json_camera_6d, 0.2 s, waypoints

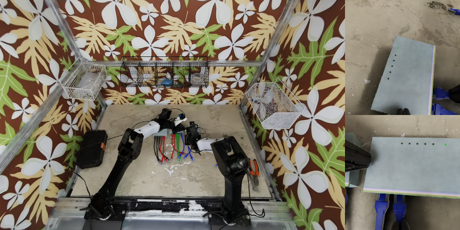R 127 156 1001, 0 0 100, 100 -4 0, 6. L 85 98 1035, 88 26 41, 16 65 -75, 0. Camera 886, -2 -65 -76
{"right": {"position": [0.127, 0.156, 1.001], "rotation": [-0.042, -0.999, 0.002, 0.999, -0.042, 0.004], "gripper": 0.006}, "left": {"position": [0.085, 0.098, 1.035], "rotation": [0.452, -0.719, -0.528, 0.157, 0.647, -0.747], "gripper": 0.000}}

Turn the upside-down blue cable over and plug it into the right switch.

{"right": {"position": [0.131, 0.127, 0.999], "rotation": [0.023, -0.995, -0.094, 0.999, 0.025, -0.022], "gripper": 0.000}, "left": {"position": [0.079, 0.122, 1.051], "rotation": [0.496, -0.738, -0.458, 0.183, 0.604, -0.776], "gripper": 0.000}}
